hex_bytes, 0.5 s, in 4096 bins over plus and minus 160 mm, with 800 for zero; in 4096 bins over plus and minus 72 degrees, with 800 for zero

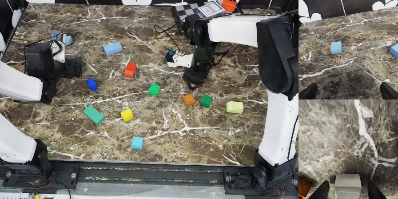R 158 669 477, 0 100 1, 48 -1 87, 56. L -288 619 543, 0 45 89, 98 16 -8, 93. Camera 689, 0 86 52, 100 0 0

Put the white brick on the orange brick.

8017FB802805804800DD0800800800800800800000
